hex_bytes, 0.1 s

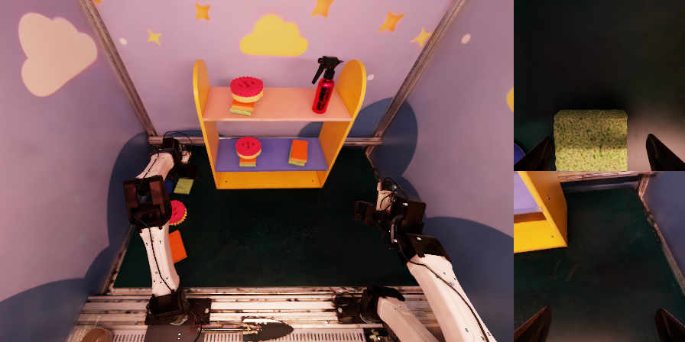R 406 623 345, 11 62 78, 99 0 -14, 97. L -329 763 589, 4 93 36, 100 -1 -10, 86. Camera 799, 1 78 63, 100 -1 0

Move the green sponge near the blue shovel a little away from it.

8008008008008008000317ED805828800800800207
